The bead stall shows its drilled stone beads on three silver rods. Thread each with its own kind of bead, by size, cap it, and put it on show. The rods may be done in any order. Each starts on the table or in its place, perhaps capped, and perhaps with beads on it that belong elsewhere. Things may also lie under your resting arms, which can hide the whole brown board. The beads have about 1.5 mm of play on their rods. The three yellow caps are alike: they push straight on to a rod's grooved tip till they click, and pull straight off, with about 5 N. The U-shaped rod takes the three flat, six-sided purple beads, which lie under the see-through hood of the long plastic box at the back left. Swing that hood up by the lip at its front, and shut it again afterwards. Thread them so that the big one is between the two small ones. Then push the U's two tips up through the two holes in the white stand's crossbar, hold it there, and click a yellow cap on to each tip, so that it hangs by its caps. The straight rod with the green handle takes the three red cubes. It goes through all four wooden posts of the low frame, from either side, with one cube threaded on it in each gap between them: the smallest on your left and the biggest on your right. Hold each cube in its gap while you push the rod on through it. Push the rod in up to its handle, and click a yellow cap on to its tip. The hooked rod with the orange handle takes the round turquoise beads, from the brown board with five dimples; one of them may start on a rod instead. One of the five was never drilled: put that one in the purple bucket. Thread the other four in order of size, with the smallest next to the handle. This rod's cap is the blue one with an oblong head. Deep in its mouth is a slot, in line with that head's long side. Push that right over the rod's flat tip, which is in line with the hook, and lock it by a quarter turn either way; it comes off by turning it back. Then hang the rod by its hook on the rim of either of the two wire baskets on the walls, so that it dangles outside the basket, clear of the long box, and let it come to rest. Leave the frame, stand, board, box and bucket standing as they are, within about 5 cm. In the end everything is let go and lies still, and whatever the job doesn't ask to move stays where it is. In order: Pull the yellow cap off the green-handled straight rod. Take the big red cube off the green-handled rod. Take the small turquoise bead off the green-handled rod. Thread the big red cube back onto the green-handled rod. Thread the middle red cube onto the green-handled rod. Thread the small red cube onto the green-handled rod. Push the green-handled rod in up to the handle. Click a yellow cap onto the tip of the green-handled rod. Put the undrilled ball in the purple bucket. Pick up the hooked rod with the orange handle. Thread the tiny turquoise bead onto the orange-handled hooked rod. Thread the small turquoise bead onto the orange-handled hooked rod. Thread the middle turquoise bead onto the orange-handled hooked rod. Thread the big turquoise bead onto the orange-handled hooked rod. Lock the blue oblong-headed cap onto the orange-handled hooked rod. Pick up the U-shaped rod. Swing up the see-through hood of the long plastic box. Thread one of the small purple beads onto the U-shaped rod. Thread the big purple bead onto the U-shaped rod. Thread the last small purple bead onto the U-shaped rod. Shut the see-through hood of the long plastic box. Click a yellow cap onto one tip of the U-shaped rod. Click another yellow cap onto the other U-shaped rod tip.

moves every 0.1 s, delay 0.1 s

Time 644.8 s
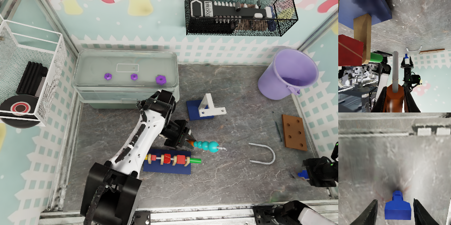C566 R660680258523597501502501400050 L534653284576558471541492591018

R498503498
hold
hold
hold
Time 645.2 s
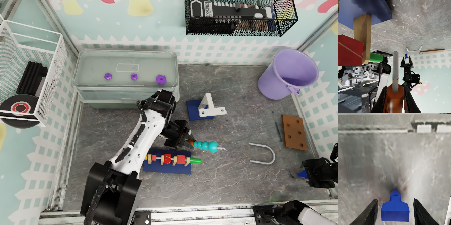C566 R659681257522598501503500400050 L534653284576558471541492591018

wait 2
R500500499500500500460
R500500500500500500460
R500500500500500500467
R500500500500500500468
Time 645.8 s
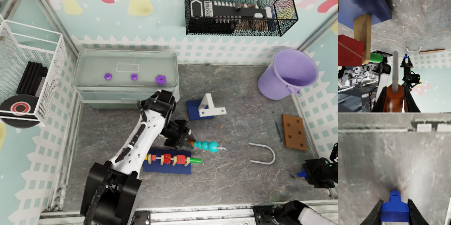C566 R659681257522598501503500400033 L534653284576558471541492591018

R500500500500500500468
R500485500
R500470499
R496463502504495501490
R493463503508489501490
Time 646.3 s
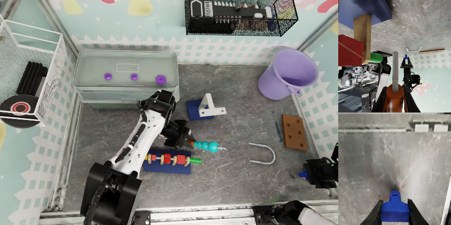C566 R659678258521598501503500400033 L534653284576558471541492591018

R476467502509483504490
R463469502509478506490
R450465506510477507490
R441460508511476507490
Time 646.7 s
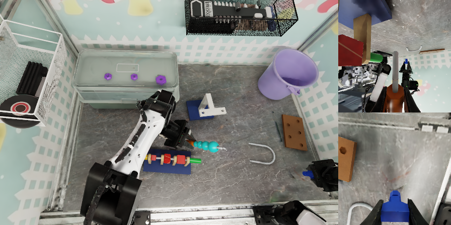C566 R653669258518597513517510402033 L534653284576558471541492591018

R443463507510480507490
R448467503507486506490
R454472501505491506490
R469480500503496505490
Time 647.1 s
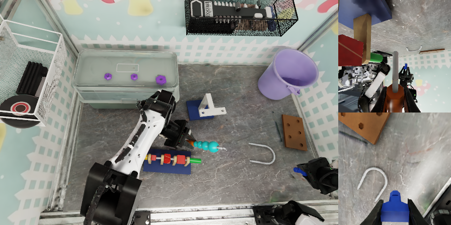C566 R636658261509596526540521411033 L534653284576558471541492591018

R472479500504498504490
R470477501505498504490
R462471504507494504490
R474476503506498502490
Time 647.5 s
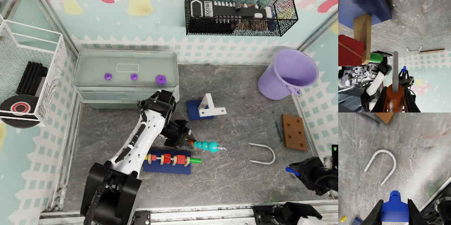C566 R625653261501596529548525416033 L534653284576558471541492591018

R477477502505500502490
R475477502505500501490
R467472504506498502490
R477477505506500501490
